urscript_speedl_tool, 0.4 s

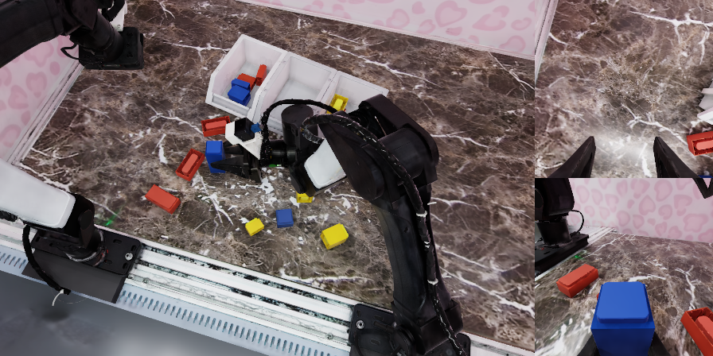R -99 670 371, -99 13 0, 0 -2 100, 31. L -276 563 524, -1 92 40, 100 0 2, 51. Camera 714, 0 90 43, 100 -1 0

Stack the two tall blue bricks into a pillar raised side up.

speedl(in_tool([-0.001, 0.000, 0.000, 0.00, 0.00, 0.01]), a=5) # right
rq_move(133) # right
speedl(in_tool([0.000, 0.000, 0.000, 0.00, 0.00, 0.00]), a=5) # left
rq_move(111) # left
